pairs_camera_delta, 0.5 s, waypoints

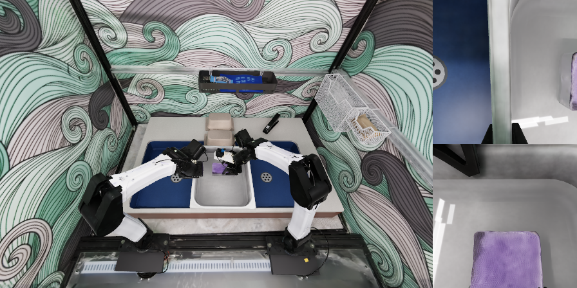R 37 121 863, -64 49 59, 0 -77 64, 53. L -97 137 819, 14 34 93, 99 -9 -11, 13. Camera 857, 2 -63 -77

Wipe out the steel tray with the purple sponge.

R: position x=+0 y=+90 z=-48 rotation rx=-4.9 ry=+2.0 rz=-1.1 grip=-40 | L: grip=-13
